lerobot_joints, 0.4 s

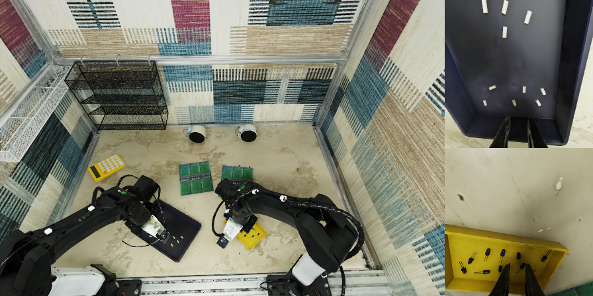R joints 44 91 54 -50 1 -99, 196 -124 39, 3 3 -100, 61 79 4, 16. L joints -29 76 46 -52 -1 99, 204 193 61, 12 -6 -99, -77 62 -13, 19. Camera -127 -61 884, 63 -1 -77, -3 -100 -1
{"right_j1.pos": 43.9, "right_j2.pos": 90.8, "right_j3.pos": 53.7, "right_j4.pos": -50.1, "right_j5.pos": 0.6, "right_j6.pos": -99.0, "right_grip.pos": 17, "left_j1.pos": -29.5, "left_j2.pos": 75.8, "left_j3.pos": 45.7, "left_j4.pos": -51.6, "left_j5.pos": -0.6, "left_j6.pos": 99.5, "left_grip.pos": 20}

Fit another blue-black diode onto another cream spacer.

{"right_j1.pos": 43.9, "right_j2.pos": 92.6, "right_j3.pos": 54.2, "right_j4.pos": -49.8, "right_j5.pos": -0.1, "right_j6.pos": -99.0, "right_grip.pos": 18, "left_j1.pos": -29.4, "left_j2.pos": 79.7, "left_j3.pos": 45.7, "left_j4.pos": -50.5, "left_j5.pos": 0.7, "left_j6.pos": 100.4, "left_grip.pos": 20}
